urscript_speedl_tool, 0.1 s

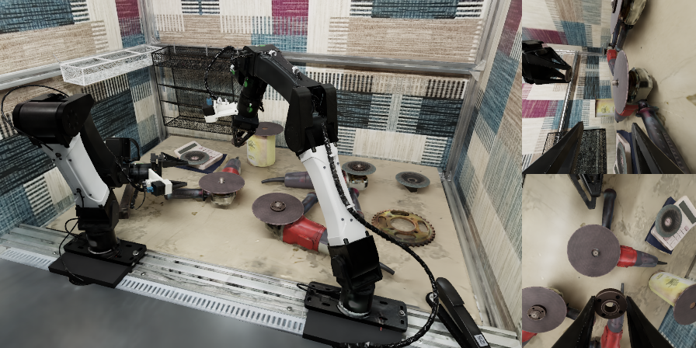R -67 386 911, -30 94 16, -8 -19 98, 39. L -228 480 881, 94 16 30, -13 98 -12, 62. Camera 600, 0 48 88, 100 1 0

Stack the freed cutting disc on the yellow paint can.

speedl(in_tool([0.000, 0.000, 0.000, 0.00, 0.00, 0.00]), a=5) # right
rq_move(255) # right
speedl(in_tool([0.007, 0.107, 0.062, -0.24, 0.17, -0.45]), a=5) # left
rq_move(84) # left
